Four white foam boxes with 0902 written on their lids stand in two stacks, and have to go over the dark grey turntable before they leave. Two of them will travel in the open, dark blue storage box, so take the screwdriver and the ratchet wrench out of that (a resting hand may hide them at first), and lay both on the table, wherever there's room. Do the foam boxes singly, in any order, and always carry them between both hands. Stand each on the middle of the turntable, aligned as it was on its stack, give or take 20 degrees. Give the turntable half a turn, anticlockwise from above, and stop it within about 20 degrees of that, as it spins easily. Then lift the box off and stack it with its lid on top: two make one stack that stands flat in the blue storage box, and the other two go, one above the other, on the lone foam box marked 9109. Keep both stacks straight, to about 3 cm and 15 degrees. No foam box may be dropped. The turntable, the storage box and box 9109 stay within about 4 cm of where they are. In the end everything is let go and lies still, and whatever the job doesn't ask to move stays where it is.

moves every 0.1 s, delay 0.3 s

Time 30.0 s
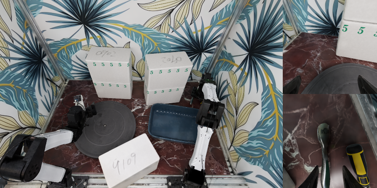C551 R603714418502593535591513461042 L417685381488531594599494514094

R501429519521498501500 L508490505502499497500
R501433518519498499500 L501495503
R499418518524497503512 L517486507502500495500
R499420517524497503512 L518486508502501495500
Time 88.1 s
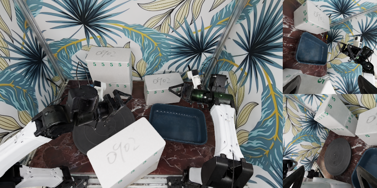C551 R540633365418531548552576539094 L486620337567543561554416501094

R516506524504502502500 L509493537515496496500
R520508529504503502500 L509497544516494496500
R515507523503503501500 L508495535513496497500
R516506523504502501500 L508495535514496496500
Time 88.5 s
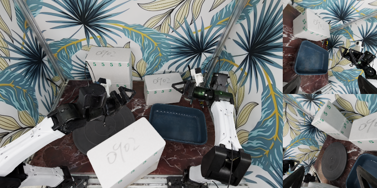C551 R545636372420529552553575540094 L489624348564539566554416497094

R517504524505502501500 L506492537515496496500
R522508529505503502500 L506496543516494496500
R517506523504503501500 L505495534513495497500
R517504522505502501500 L506497533514496497500
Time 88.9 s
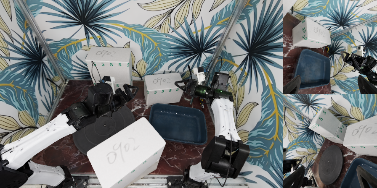C551 R550639379421527555553575540094 L491629358561534572555417493094

R518504524505502501500 L505496535516495496500
R523508529505503502500 L505499543517494496500
R518507523504502502500 L503498534514495497500
R518507523504502501500 L503497533515495497500
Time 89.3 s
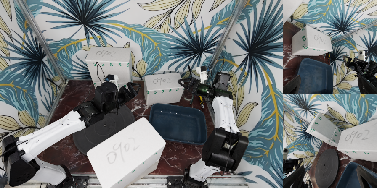C551 R556642386423525558554574540094 L493634368557528577556418488094

R519505524506502501500 L503493534517495496500
R523508529506502501500 L504496541519494495500
R526513531506503502500 L504503545519493496500
R526514532506503502500 L504505544520492496500
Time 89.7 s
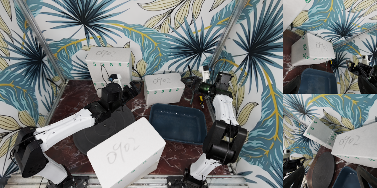C551 R561646393424522561554574541094 L495640378554522581557420484094

R524512531507502501500 L503500541521492496500
R521512531507501501500 L505499536521493496500
R518513531507501501500 L506498533522493495500
R516516531506501501500 L508497532522492495500
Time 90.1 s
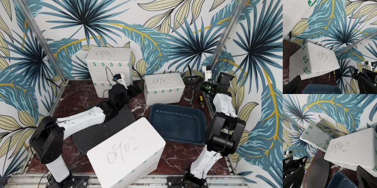C551 R569652402426519564554573541094 L498649391548513587559422479094

R512512523505501501500 L505487524519494494500
R509517523504501501500 L506489520518493495500
R506523523504501501500 L507492518518493495500
R505531528503501501500 L512502520518493496500
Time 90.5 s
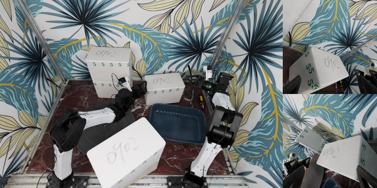C551 R574658411426515565553572544094 L501661401543504590561426473094

R503529524 L509507516515494497500
R497528521501501501500 L512511512514494497500
R489525519502500501500 L515508509516494496500
R484526520503499501500 L519506509517494495500
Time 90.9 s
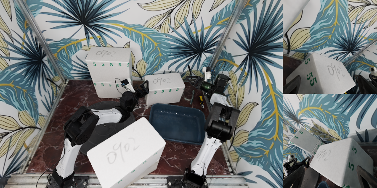C551 R577666417426512566553572545094 L504667407537493593563428469094

R486526518 L516507506515495496500
R489524513 L513507504511496497500
R492518509501502500500 L510502502509498497500
R493515506 L510500501507499498500
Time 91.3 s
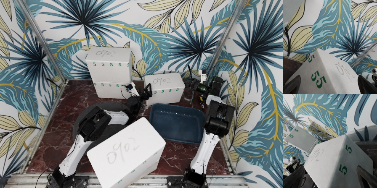C551 R573674421424511564550573547094 L509677411532485594564431467094

R494517504 L508503500505499499500
R495514503499501500500 L507499499504500499500
R497508503 L506496499503501500500
R498501502500500500500 L505492499503502500500
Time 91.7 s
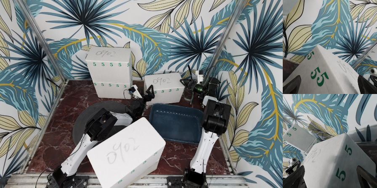C551 R571677423423509563550571549094 L512680413529478593564432464094

R497496502 L505488498503503499500
R497496502 L505489498503503499500
R497496502 L505489498503503499500
R498496502 L505489498503503499500
R498496502 L505489498503503499500
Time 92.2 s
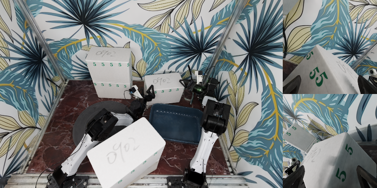C551 R570677423423509563549571550094 L512680413528477593563432464094

R498496501 L505489499503503499500
R498498501 L505489499503502499500
R499498501 L503489499503501499500
R500498500 L502491499
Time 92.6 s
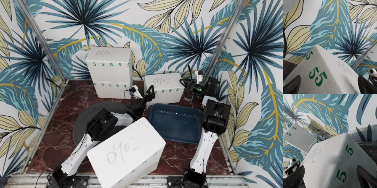C551 R570677423423509563549571550094 L512680413529477593563432463094

L501495499
L501496499
L500496499
L500497499
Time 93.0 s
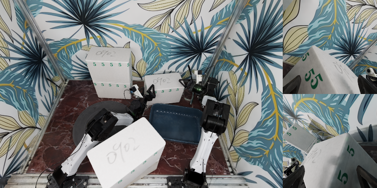C551 R569677423423509563549571550094 L513678413530475592562432461094

hold
hold
hold
hold
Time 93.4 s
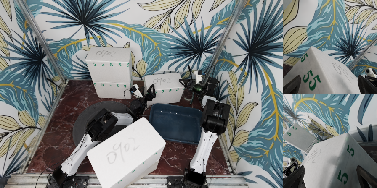C551 R569677423423509563549571550094 L513677412530474592562432460094

hold
R493504498497498501500 L509507497498504502500
R485509495493495503500 L518513493497508505500
R483508494494494503500 L519512492497509505500
R483505493496494503500 L518511492497508504500
R484503492498493503500 L517510492497508503500
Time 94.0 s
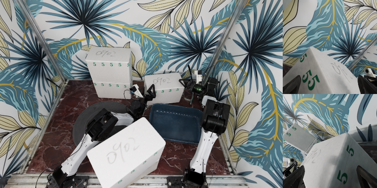C551 R569677423423510563549572549094 L514677412531474591562433459094

R480502490498491503500 L520509490497510503500
R474498488499488503500 L525503486499512502500
R468494485501486503500 L530496481501515501500
R464484484505484501500 L531480478504517499500
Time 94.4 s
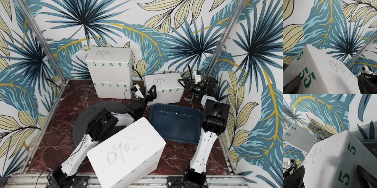C551 R568678423422511562548574547094 L516677411533474591561433458094

R461475483509483500500 L532465474508518496500
R458469482511484498500 L528455473509518495500
R455463481514485497500 L524446471511518494500
R451458481513486498500 L521442471510518495500
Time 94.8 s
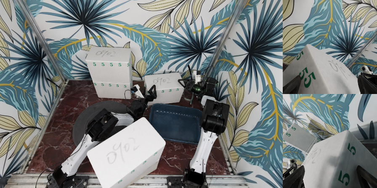C551 R568678423422510562548574547094 L516677411533474591561433458094

R449458481511486499500 L519438471509518495500
R449456481509485500500 L519433472509517495500
R451457480507485501500 L520431472508517495500
R452453478506485502500 L521429470507517496500
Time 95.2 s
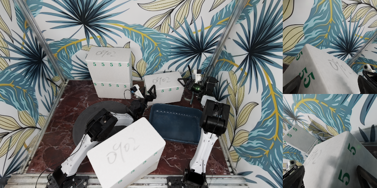C551 R567673423424510564551571549094 L515676410534474591562433458094

R454463478504485502500 L523439470507517496500
R453460477504485502500 L523439469506517496500
R452458473503484503500 L523438467505517497500
R451453468502483504500 L522436463503516498500
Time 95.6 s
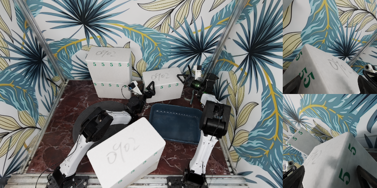C551 R564663422426507567552569550094 L512666410533474591562433458094

R451449460503480504500 L521433457503516498500
R453458463504480503500 L524443460504516497500
R455460459504478502500 L525447457503516497500
R454465454504476500500 L525455452501515498500
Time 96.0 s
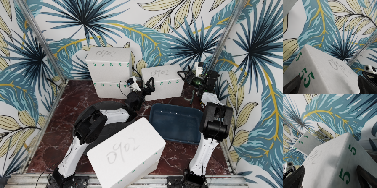C551 R562655420427506568551570549094 L510655408534475591562434459094

R452465447505474499500 L524459445498515500500
R454469451505475499500 L525464451500515499500
R451468446506473498500 L523464449500514498500
R448471441506471498500 L521468447499514498500
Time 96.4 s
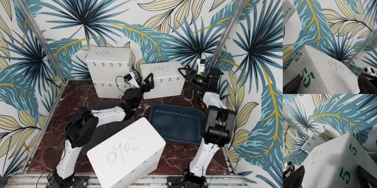C551 R560646415426504568550571550094 L508645402534477591563433460094

R450479447504471498500 L522478453499514499500
R447479445505470498500 L518478451499514498500
R444479442505470497500 L514479449498513498500
R447482446505471498500 L515484455499514498500
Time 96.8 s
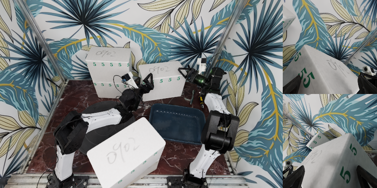C551 R558640408425504566549571551094 L507637394533480592564433463094

R442481447505473498500 L508482456499512497500
R438482448505474498500 L502483457499512496500
R442486454504474498500 L505488463499512497500
R439486454504474498500 L500486466499512496500
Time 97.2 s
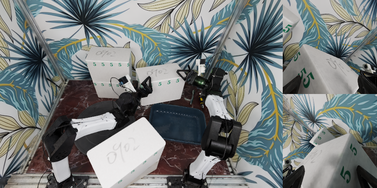C551 R554637401422506563548571552094 L504635385532484594566433466094

R437486454505475498500 L496487467499512496500
R443486457505476499500 L502491470499513496500
R440485455505476499500 L497490471499512496500
R438484455506475499500 L494490472499511496500
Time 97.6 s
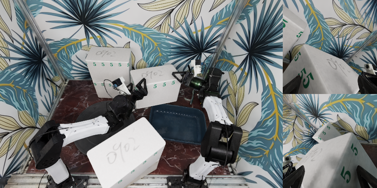C551 R546636395419509558547570554094 L496633379529488595568433471094

R431484453506474498500 L487495470498511497500
R441485457505476500500 L495492475499511496500
R441483456506476500500 L495492477499511496500
R440482455506476500500 L494495476499512496500
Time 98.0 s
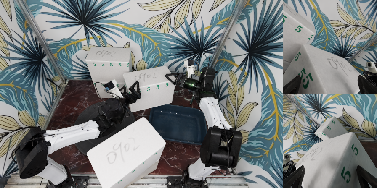C551 R536635391417512554546568557094 L487633373526491596570433475094

R433482453507475499500 L487500473497511497500
R443482456506476500500 L496497478499512496500
R444482457506476501500 L498494479499512496500
R443480457507476501500 L497497478499513496500
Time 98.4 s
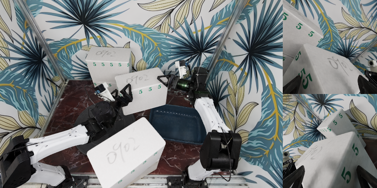C551 R525635387414515549546566559094 L477634368523495597572434479094

R435481455507475501500 L491501474498513497500
R445477458508476502500 L499498478499514496500
R446477459508477502500 L500497479499515495500
R444478459508477502500 L499501480498515495500
